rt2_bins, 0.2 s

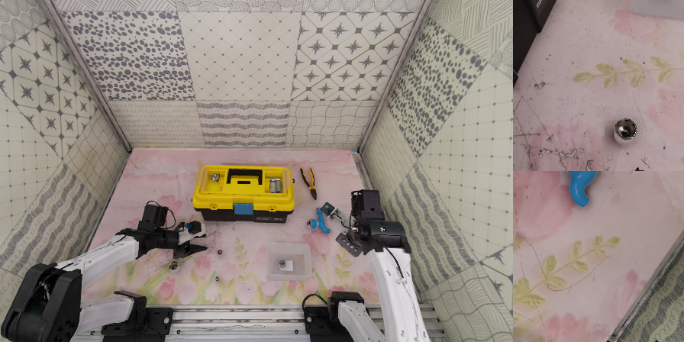R 186 -344 196, 42 -20 -89, 60 -68 44, 54. L 216 127 83, 18 -80 -58, -98 -18 -7, 43. Camera -140 -52 873, 65 -1 -76, 0 -100 0

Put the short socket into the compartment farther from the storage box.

0 128 128 128 128 128 128 107 124 129 124 125 133 128 135
